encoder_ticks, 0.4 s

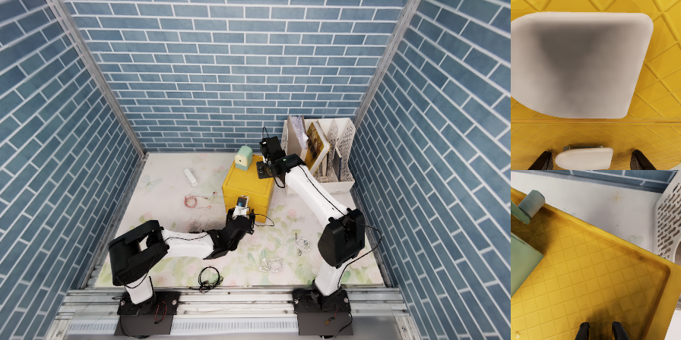R joints 27 101 98 -47 9 12, 434 -115 237, 62 14 -77, 21 -98 -1, 17. L joints -61 103 48 25 -41 -20, 311 -29 114, 89 -26 -38, -28 -96 0, 55. Camera -117 -51 891, 64 -2 -77, -1 -100 2
2360,3202,3158,1515,2152,2181,17,1355,3220,2595,2335,1586,1816,55

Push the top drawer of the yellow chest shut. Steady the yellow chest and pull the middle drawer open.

2362,3211,3152,1459,2144,2189,15,1367,3224,2601,2346,1590,1823,0
